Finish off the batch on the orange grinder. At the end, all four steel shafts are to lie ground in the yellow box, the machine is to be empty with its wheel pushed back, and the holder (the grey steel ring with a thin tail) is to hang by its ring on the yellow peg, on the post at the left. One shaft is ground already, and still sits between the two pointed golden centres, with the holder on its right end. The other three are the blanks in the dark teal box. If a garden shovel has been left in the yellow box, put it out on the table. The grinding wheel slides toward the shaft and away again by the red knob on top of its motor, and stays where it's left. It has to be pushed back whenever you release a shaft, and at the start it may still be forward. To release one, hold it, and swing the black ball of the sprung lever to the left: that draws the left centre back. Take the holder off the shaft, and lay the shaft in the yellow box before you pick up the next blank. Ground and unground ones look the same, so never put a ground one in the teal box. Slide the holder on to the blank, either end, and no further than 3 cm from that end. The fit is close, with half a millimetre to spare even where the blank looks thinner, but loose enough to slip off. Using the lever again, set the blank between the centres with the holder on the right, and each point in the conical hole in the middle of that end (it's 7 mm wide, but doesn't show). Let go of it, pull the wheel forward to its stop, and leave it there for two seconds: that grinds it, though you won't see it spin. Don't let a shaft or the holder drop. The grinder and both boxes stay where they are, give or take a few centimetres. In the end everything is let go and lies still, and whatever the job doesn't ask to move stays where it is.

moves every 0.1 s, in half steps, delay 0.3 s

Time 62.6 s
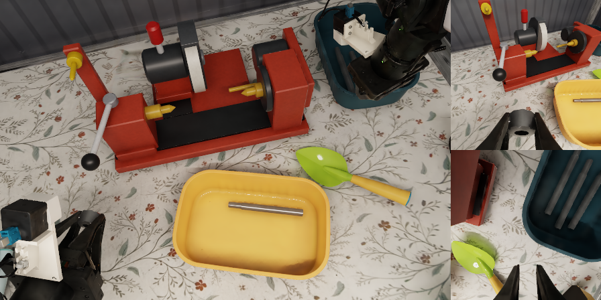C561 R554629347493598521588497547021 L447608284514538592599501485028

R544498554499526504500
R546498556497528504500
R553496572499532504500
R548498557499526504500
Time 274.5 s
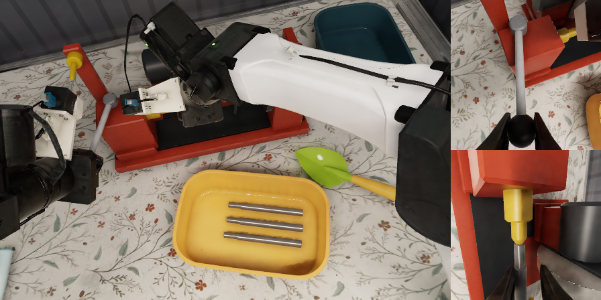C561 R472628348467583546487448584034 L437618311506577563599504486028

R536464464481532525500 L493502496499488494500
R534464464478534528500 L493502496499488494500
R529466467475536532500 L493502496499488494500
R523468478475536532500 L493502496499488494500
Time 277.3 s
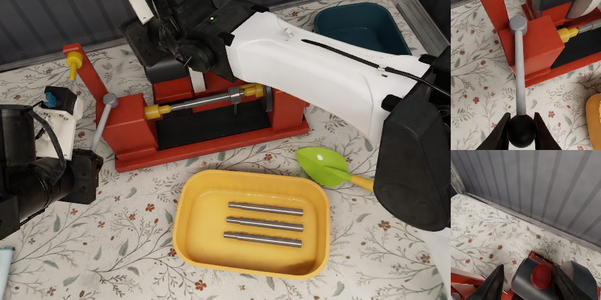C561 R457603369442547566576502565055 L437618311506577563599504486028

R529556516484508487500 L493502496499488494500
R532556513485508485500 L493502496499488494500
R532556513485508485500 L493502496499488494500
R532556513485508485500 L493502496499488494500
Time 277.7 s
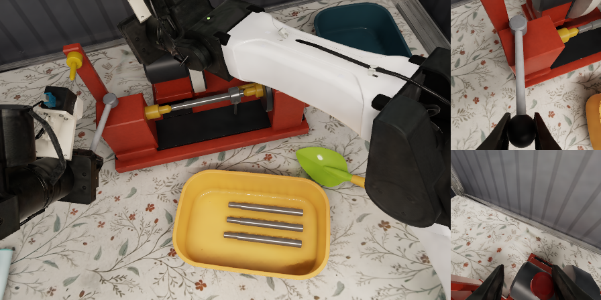C561 R457603370442547567576502565055 L437618311506577563599504486028

R531552510484506487500 L493502496499488494500
R524544503486504487500 L493502496499488494500
R515528495490502490500 L493500496499488494500
R506514491493500493500 L493502496499488494500
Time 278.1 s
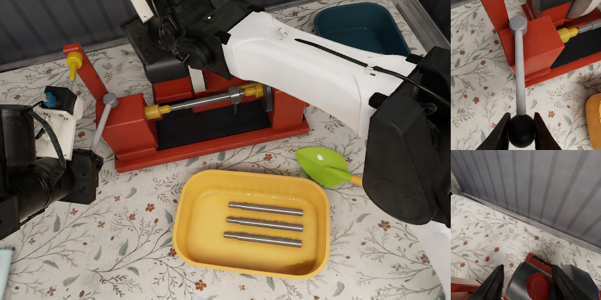C561 R459608372445551567578501563055 L437618311506577563599504486028

R502506492 L493502496499488494500
R499502494 L493502496499488494500
R497502495 L493502496499488494500
L493502496499488494500
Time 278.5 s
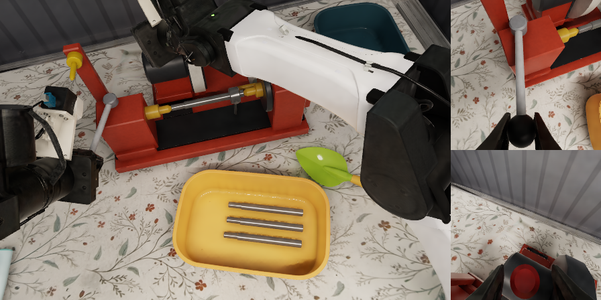C561 R461610372448555565579501562055 L437618311506577563599504486028

L493502496499488494500
L493500496499488494500
R500500500500500500488 L493502496499488494500
R502500500500500500488 L493502496499488494500
R500500500500500500493 L493500496499488494500
L493502496499488494500
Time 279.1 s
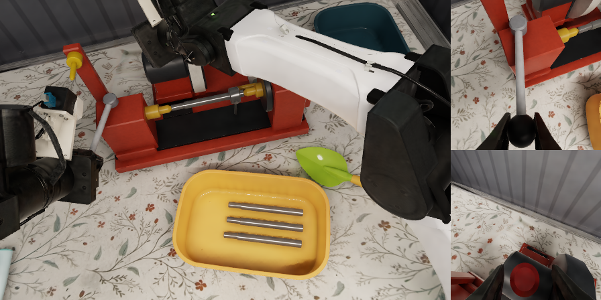C561 R461610372448556565579501562046 L437618311506577563599504486028

L493502496499488494500
L493502496499488494500
R500498500500500502480 L493502496499488494500
R500498500500500502480 L493502496499488494500
R500498500500500502489 L493500496499488494500
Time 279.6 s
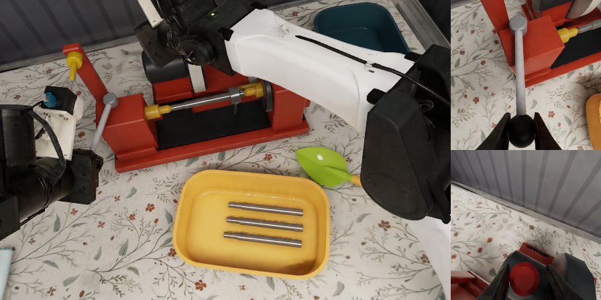C561 R461611372448556565579501562042 L437618311506577563599504486028

L493502496499488494500
L493500496499488494500
L493502496499488494500
R500500500502500500493 L493502496499488494500
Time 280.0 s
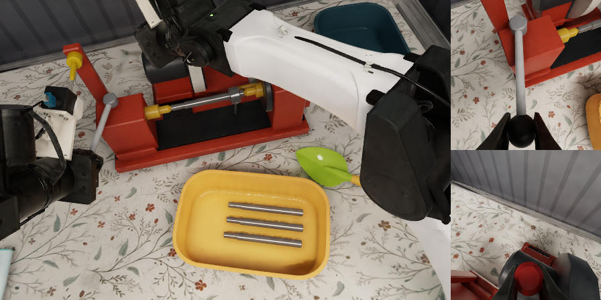C561 R461611371448556564578501562024 L437618311506577563599504486028

R500500498502500500493 L493500496499488494500
R502500488502500500494 L493502496499488494500
R504500480502500500504 L493502496499488494500
R508500469 L493502496499488494500
R513500464 L493502496499488494500
R514500460495500495500 L493502496499488494500
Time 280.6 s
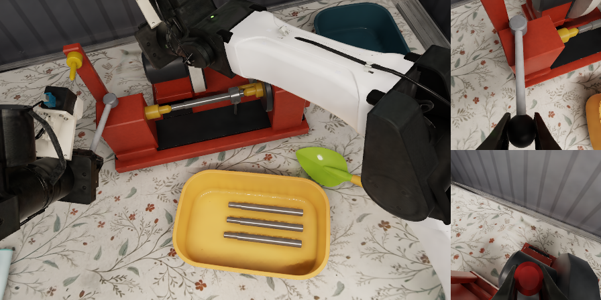C561 R461610371447554565578502562024 L437618311506577563599504486028

R515500458493500493500 L493502496499488494500
R514500460493500493500 L493500496499488494500
R515500458493500493500 L493502496499488494500
R515500458493500493500 L493502496499488494500
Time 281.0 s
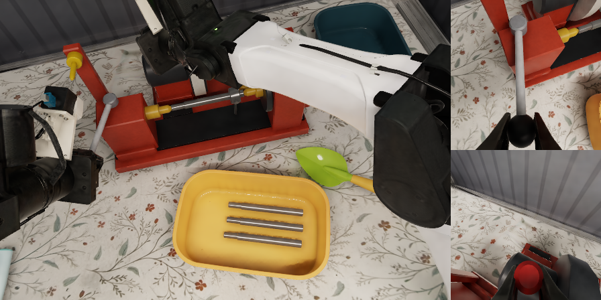C561 R461610369446552567578502562024 L437618311506577563599504486028

R513500464493500493500 L493502496499488494500
R513500466493500493500 L493500496499488494500
R513500464493500493500 L493502496499488494500
R513500466493500493500 L493502496499488494500
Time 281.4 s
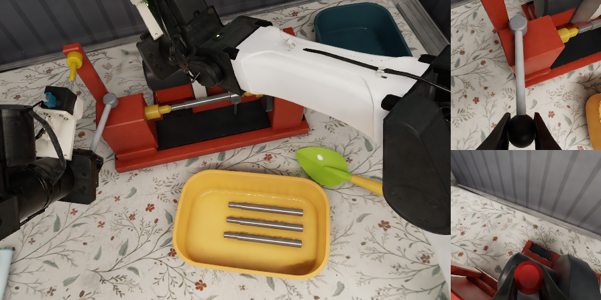C561 R462610366446552567578502562024 L437618311506577563599504486028

R512500470493500493500 L493502496499488494500
R511500474493500493500 L493502496499488494500
R511500474493500493500 L493502496499488494500
R511500474493500493500 L493502496499488494500
